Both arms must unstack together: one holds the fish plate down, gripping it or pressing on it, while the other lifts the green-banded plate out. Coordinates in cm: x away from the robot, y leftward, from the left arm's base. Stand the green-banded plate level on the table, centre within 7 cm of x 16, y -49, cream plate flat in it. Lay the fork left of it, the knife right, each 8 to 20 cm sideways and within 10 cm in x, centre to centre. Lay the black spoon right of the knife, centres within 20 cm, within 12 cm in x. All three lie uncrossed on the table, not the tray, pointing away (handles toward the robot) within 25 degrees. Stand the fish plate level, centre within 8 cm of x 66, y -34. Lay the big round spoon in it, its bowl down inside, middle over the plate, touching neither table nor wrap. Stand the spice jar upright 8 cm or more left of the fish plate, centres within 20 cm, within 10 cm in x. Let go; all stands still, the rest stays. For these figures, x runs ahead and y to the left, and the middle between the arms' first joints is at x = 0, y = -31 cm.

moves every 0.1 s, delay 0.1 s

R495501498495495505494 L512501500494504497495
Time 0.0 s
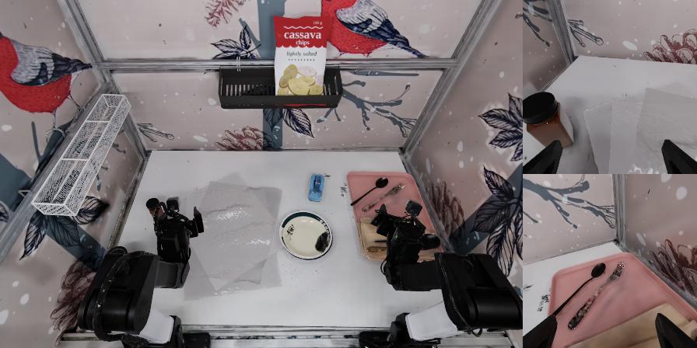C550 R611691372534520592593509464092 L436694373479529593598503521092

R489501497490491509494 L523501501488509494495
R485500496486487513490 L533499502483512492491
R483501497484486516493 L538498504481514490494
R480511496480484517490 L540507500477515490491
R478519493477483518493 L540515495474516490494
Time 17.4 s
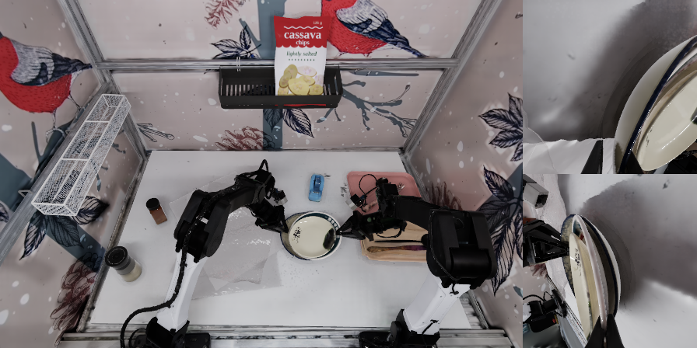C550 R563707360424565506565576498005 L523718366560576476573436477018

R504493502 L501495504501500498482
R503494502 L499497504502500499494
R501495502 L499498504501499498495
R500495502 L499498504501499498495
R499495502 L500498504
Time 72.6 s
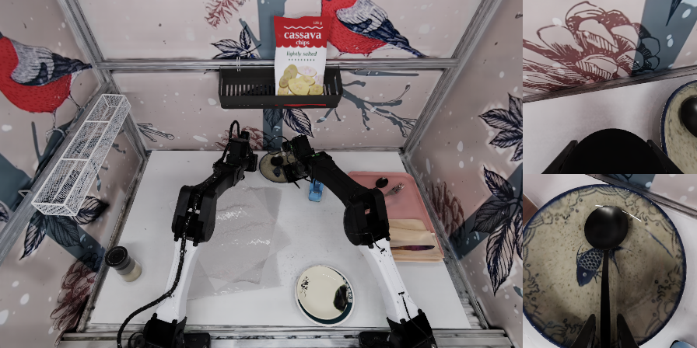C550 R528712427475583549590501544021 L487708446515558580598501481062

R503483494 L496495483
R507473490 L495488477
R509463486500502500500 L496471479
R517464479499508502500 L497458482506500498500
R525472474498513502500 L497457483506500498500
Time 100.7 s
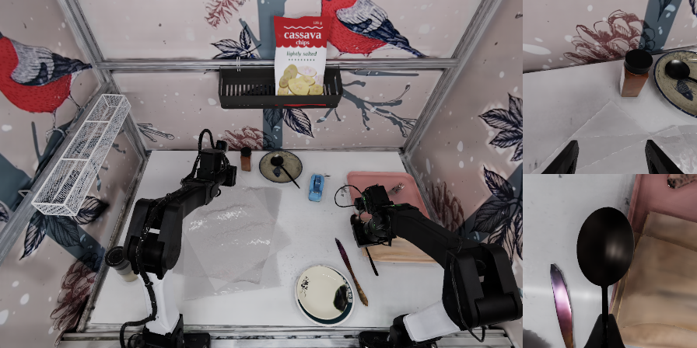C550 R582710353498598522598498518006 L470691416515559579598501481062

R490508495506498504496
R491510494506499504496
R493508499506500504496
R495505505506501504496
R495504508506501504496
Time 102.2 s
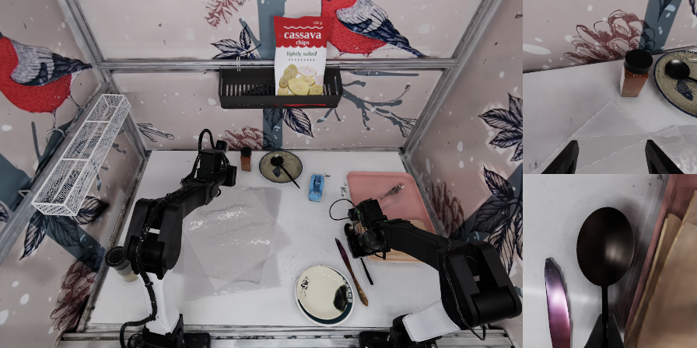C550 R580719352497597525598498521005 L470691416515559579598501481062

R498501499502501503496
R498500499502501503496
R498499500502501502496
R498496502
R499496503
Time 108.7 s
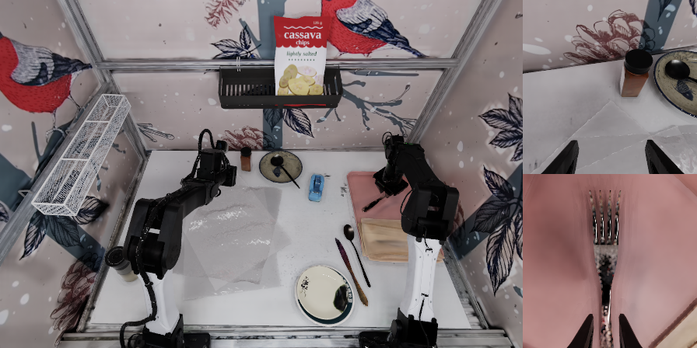C550 R617713404515599508555499416025 L470691416515559579598501481062

R502511502
R502515502
R502519499499501501500
R501522497
R501523496
R500518497
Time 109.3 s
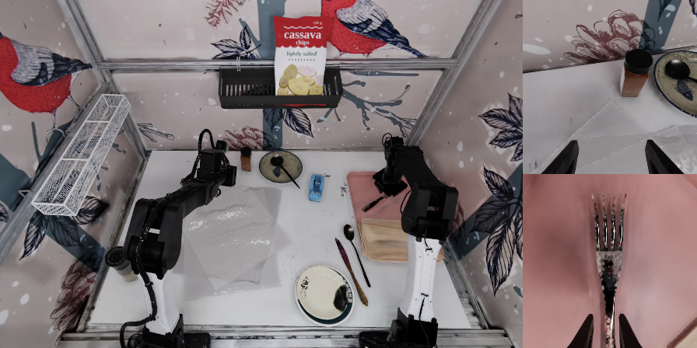C550 R618716405515598509554500416025 L470691416515559579598501481062

R500513497
R500509497498500501475
R499508497498500501475
R499508496498500501490
R499508496498500501491
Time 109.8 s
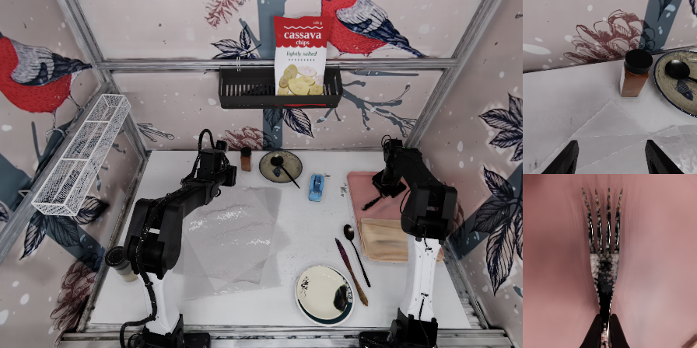C550 R618718405515598510554500416011 L470691416515559579598501481062

R499508496498500501491
R499504496
R499500496
R499490496
R499481496
R499470497
R499459499
R499465500
R499477497
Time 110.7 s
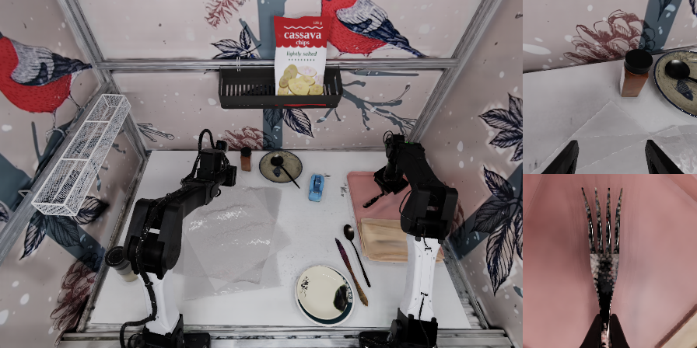C550 R618710406515598510554500416011 L470691416515559579598501481062

R498490494
R498493495
R499492498
R499492499
R499492500
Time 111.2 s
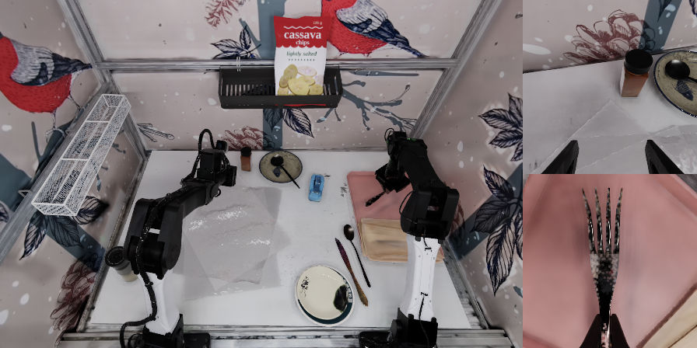C550 R618709404514599507554498416011 L470691416515559579598501481062

R499492502
R499493503
R500494503
R500496501
R500497501
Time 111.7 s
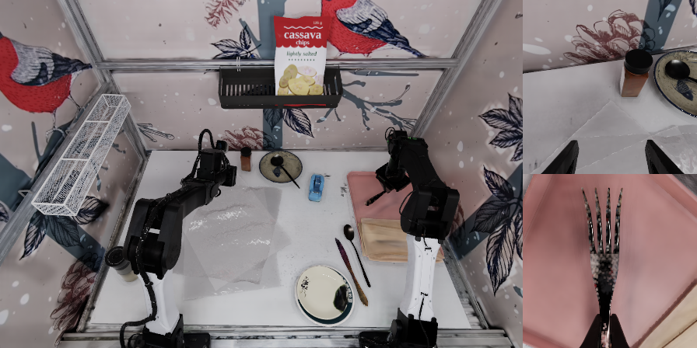C550 R618708404514599507554499416011 L470691416515559579598501481062

R500498501
R500498500
R500498500
R500498500
R500498501
R500498500
R500498500
R500498500
R500498500
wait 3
R500498501
R500497501
R500497501
R489497492501496500491
R478497483500493500491
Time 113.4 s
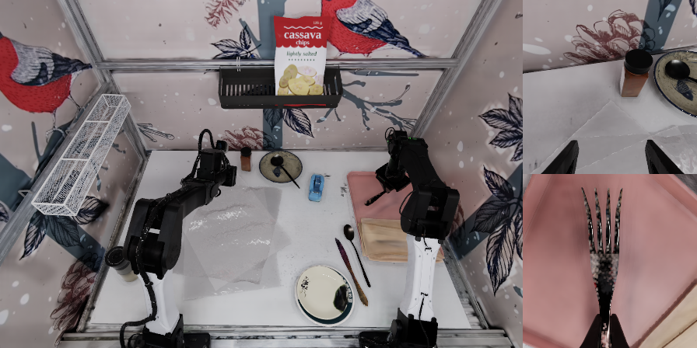C550 R617708403514599507554499416011 L470691416515559579598501481062

R468498476500490500491
R462497480503487500491
R458499483503486500491
R460501483503486500491
R462502483503487500491
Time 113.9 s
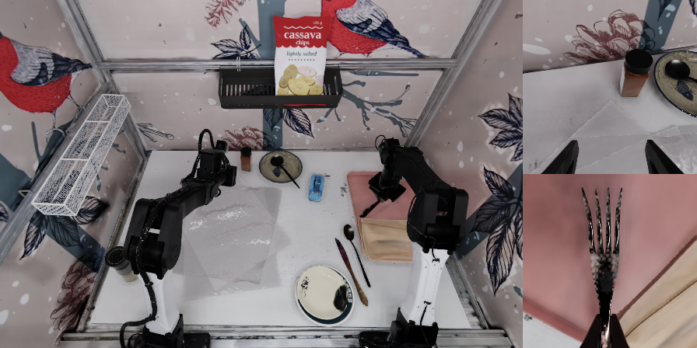C550 R605706391513599508564498423011 L470691416515559579598501481062

R463503480502487500491
R462503480502487500491
R462502481502486500491
R462503479501487500491
R463503478500487500491
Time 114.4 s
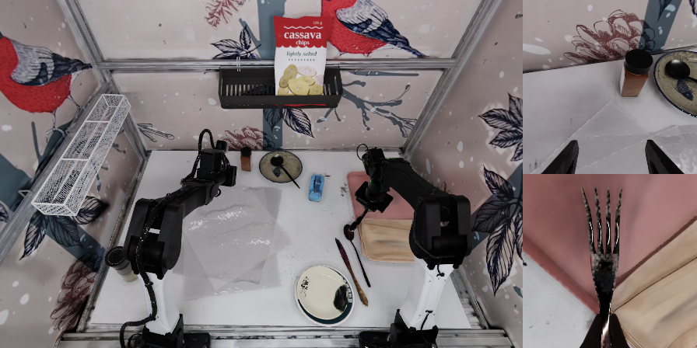C550 R591706380511599511575499434011 L470691416515559579598501481062

R463503477500487500491
R463504476500488500491
R463504475500488500491
R463504475500489500491
R463503475500490500491
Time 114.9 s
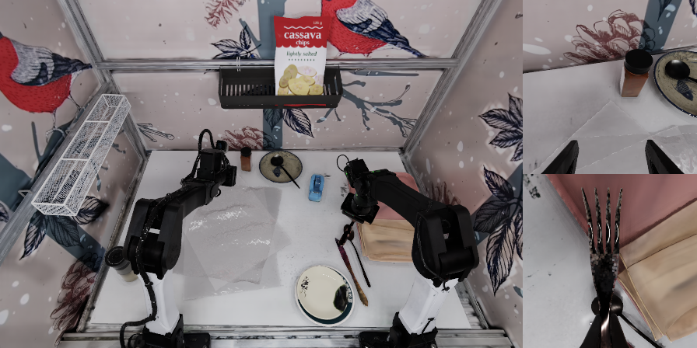C550 R577706370509599514585499448011 L470691416515559579598501481062

R463504475500491500491
R464504474499492500491
R465504473499493500491
R465504473499494499491
R465504472499494499491
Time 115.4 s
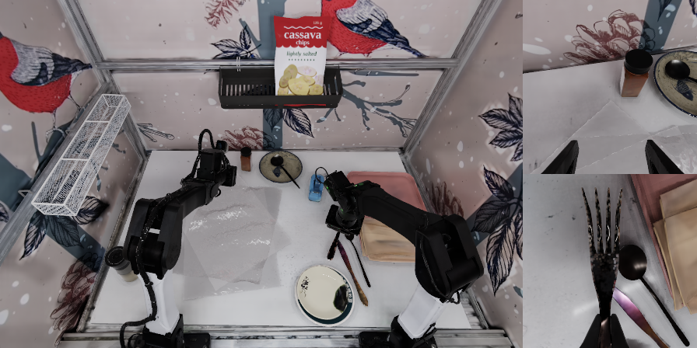C550 R563705359506599515592500460011 L470691416515559579598501481062

R466504472499494499491
R468505471499494498491
R469504471499495498491
R468504471499495498491
R469504471499495497491
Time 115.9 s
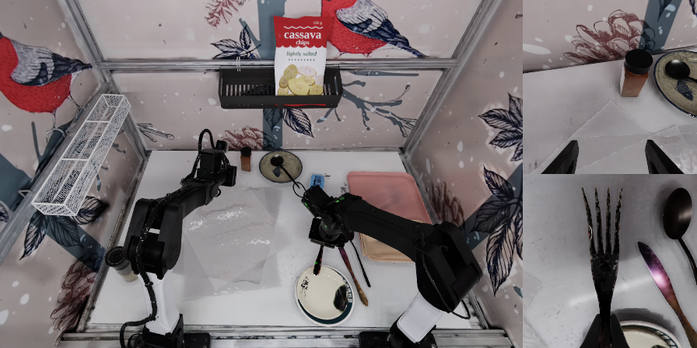C550 R547705348502599516596502472011 L470691416515559579598501481062

R471505470499495497491
R472504470499495496491
R472504470499495496491
R472505471499495496491
R470505473500495496491
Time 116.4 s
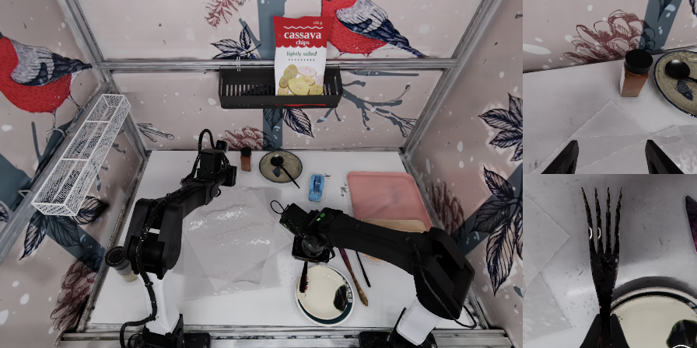C550 R534704336500599516598503483011 L470691416515559579598501481062

R471510477500497496491
R474517480500499495491
R485518488500501494491
R490523493500502494491
R491523498501502496491
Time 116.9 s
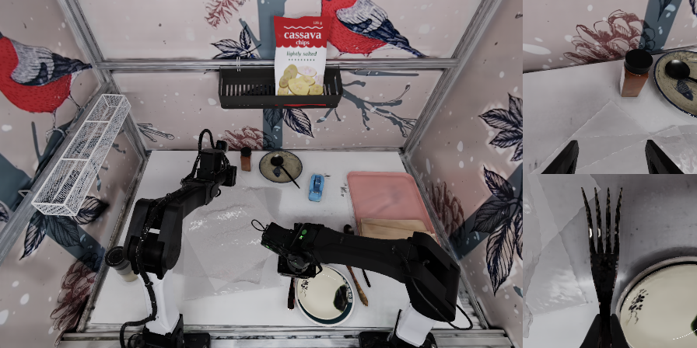C550 R525707327499599515599502487011 L470691416515559579598501481062

R491523499502502496491
R495525499501501496491
R499525499501501495491
R503526500501501495491
R504526500500501494491
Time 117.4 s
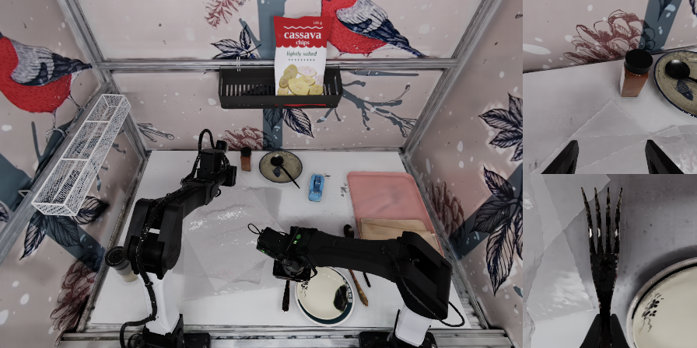C550 R523711327498599516599504486011 L470691416515559579598501481062

R504524500500500494491
R503523500500500494491
R504523499500500494491
R505523499500500494491
R505521499500500494491
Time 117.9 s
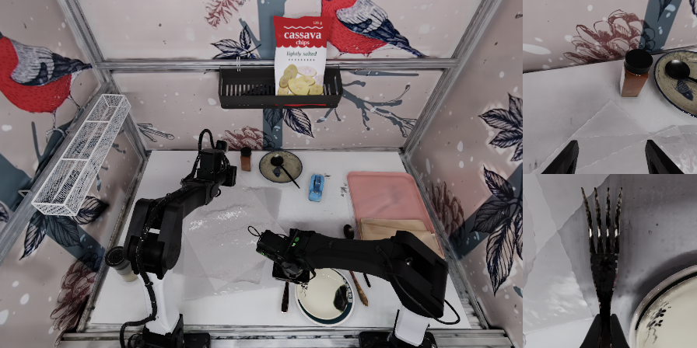C550 R522714327498599516599504486011 L470691416515559579598501481062

R505518499500500494491
R505516499500500494491
R505516499500500494491
R506516499500500494491
R506516499500500493491
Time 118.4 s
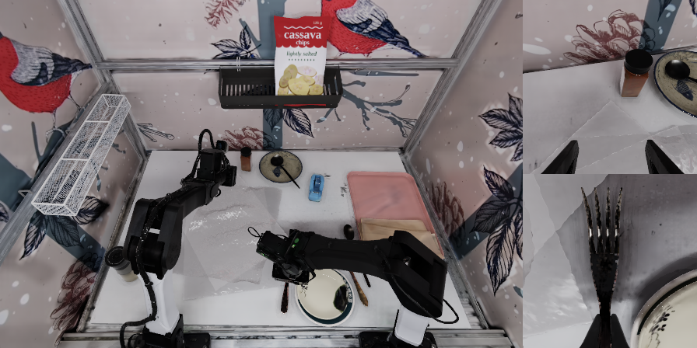C550 R522715328498599516599505486011 L470691416515559579598501481062

R506514498500500494491
R504508498500500496491
R501502499
hold
hold
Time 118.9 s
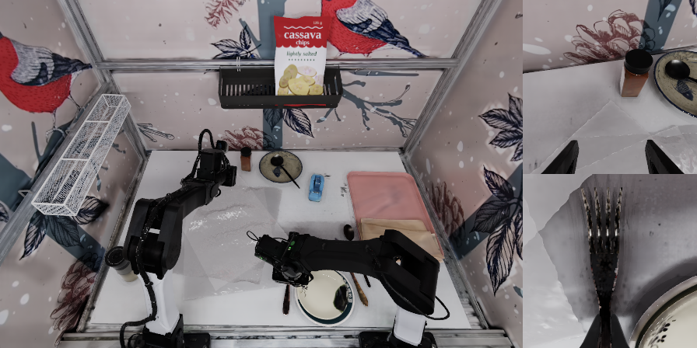C550 R523718328502599517599500486011 L470691416515559579598501481062

hold
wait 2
R501501499499500500514
R501501499499500500512
R501500499499500500510
R500498499
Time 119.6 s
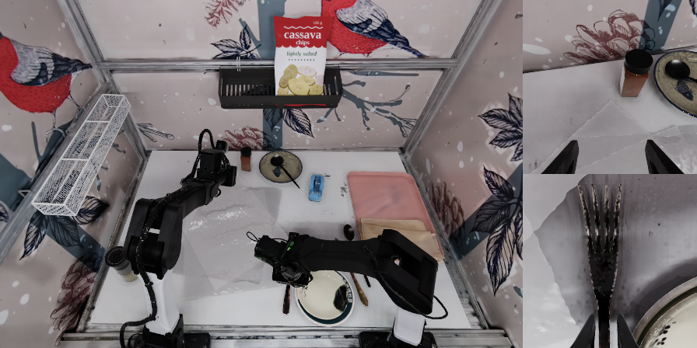C550 R524719327504599516599499486022 L470691416515559579598501481062

R499497499
R499497499
R499487500
R499477500
R499467501
R496458503501500503500
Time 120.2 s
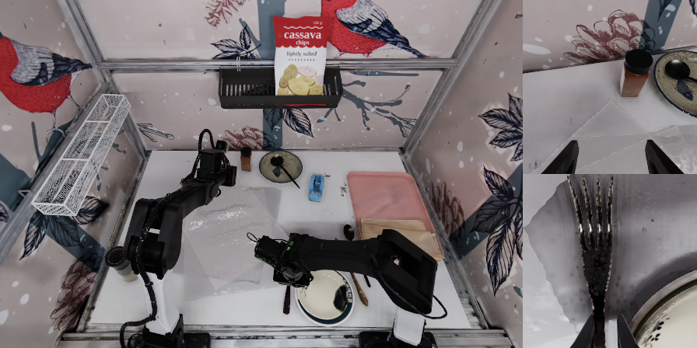C550 R525717327506599515599496486022 L470691416515559579598501481062

R500453503502500503510
R505453502501500502510
R512454500501500501520
R516454500501500501515
R518454501501500501523
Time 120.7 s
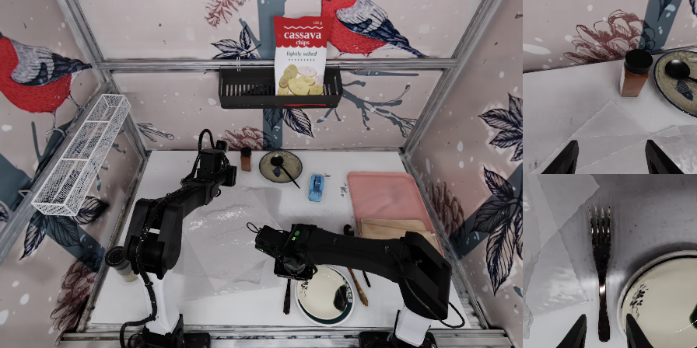C550 R526703326504599515599498486045 L470691416515559579598501481062

R520454503501500501515
R514466503501499501508
R509478501
R504488501
R501491502
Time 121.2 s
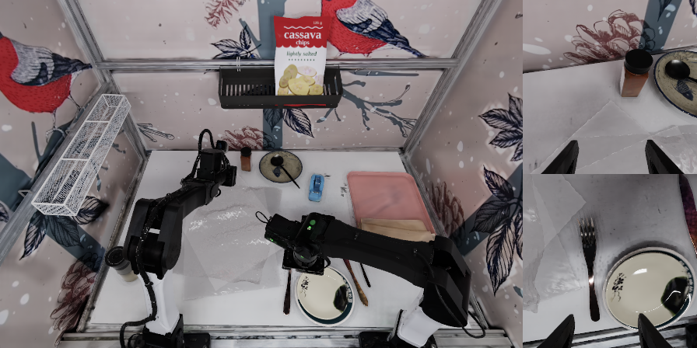C550 R531693327505599515599497484059 L470691416515559579598501481062

R499491503501498502500
R498491503501498503500
R498491503501498503500
R498492503501499502500
R499495501
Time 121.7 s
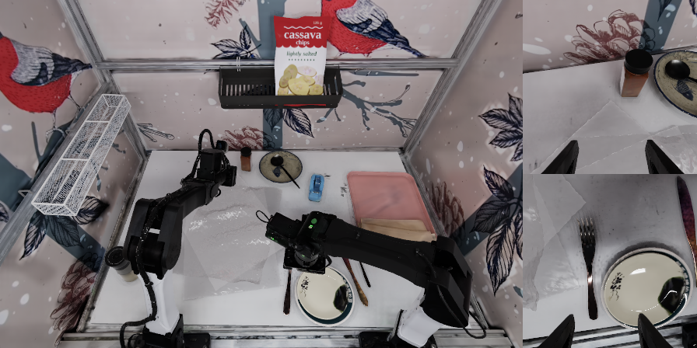C550 R531692327504599515599498486059 L470691416515559579598501481062

R499498501
hold
hold
hold
hold
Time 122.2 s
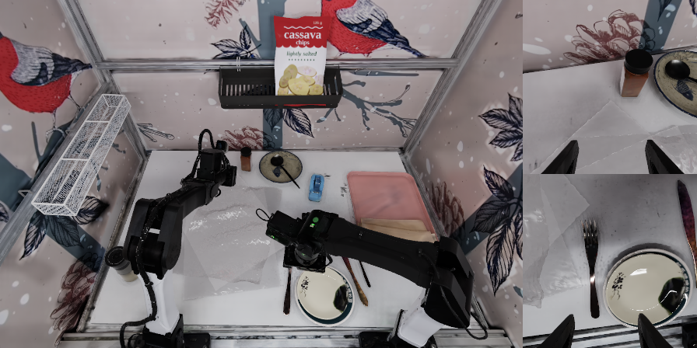C550 R530691327503599516599499486059 L470691416515559579598501481062

hold
hold
hold
hold
hold
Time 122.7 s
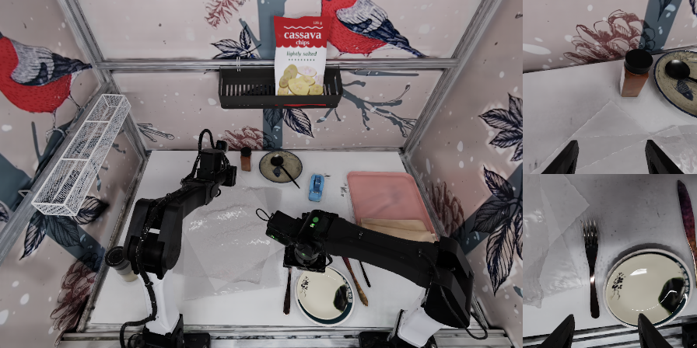C550 R530691327503599516599499486059 L470691416515559579598501481062

hold
hold
hold
hold
hold
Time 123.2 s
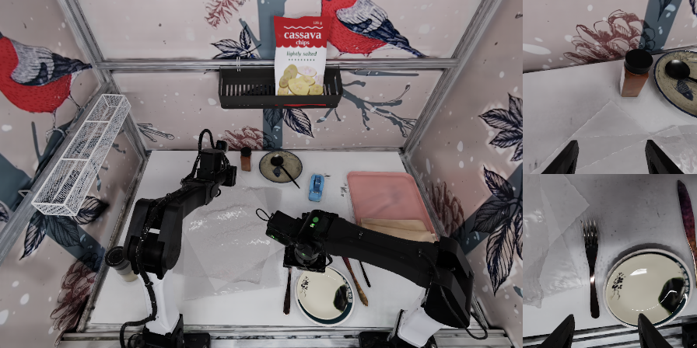C550 R530691327503599516599499486059 L470691416515559579598501481062

done
